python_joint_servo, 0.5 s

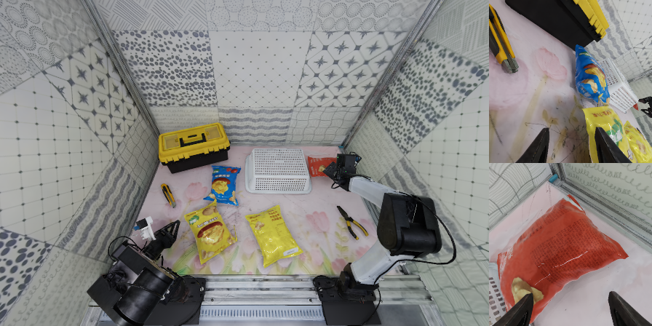R joints -7 101 61 -6 18 35, 455 -400 97, 62 -37 -70, -66 -72 -21, 75. L joints 60 72 5 7 75 11, 216 352 74, 90 -38 -22, -11 -68 73, 48. Camera -41 61 799, 63 0 -78, 0 -100 0
right.servo_j([-0.118, 1.763, 1.073, -0.108, 0.311, 0.604])
right.gripper.move(0.075)
left.servo_j([1.044, 1.261, 0.086, 0.122, 1.317, 0.198])
left.gripper.move(0.048)

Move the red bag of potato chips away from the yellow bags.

right.servo_j([-0.091, 1.816, 0.866, 0.390, 0.495, 0.915])
right.gripper.move(0.064)
left.gripper.move(0.049)
